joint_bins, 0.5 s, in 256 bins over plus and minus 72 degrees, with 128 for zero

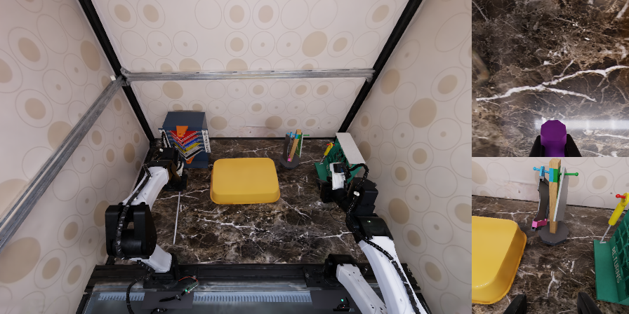R joints -3 41 38 -22 -11 -6, 287 -286 236, 90 15 -41, 17 -99 0, 40. L joints 1 90 68 -52 -1 1, 336 309 113, 26 1 -97, 0 -100 -1, 17. Camera -123 54 879, 64 0 -77, -1 -100 -1

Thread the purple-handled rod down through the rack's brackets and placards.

128 128 128 128 128 128 107 128 104 131 138 130 127 35
